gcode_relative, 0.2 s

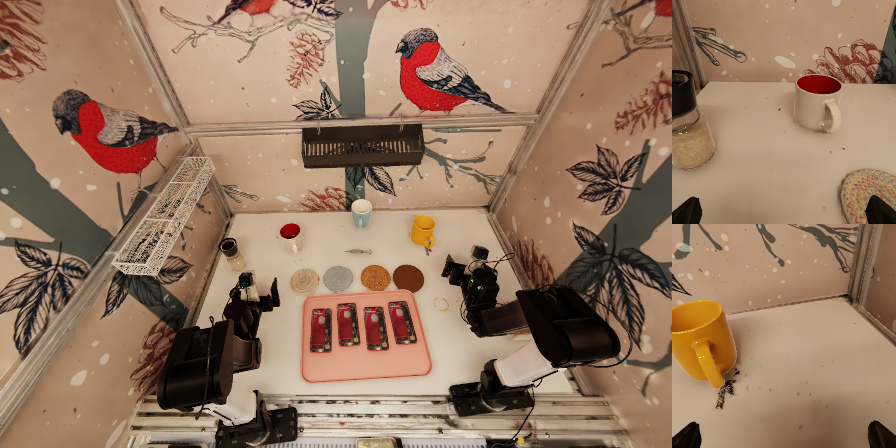R 358 -360 108, 93 -29 -24, -31 -95 -7, 93. L 365 301 114, 98 -10 -19, -10 -99 1, 93. Camera -104 80 863, 67 -4 -74, -11 -99 -4

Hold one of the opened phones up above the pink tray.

T1 G91 G1 X-1.2 Y1.4 Z-1.2 A0.6 B2.7 C2.7 S53.1
T2 G91 G1 X-4.9 Y-10.1 Z-0.8 A0.2 B0.9 C0.3 S78.0
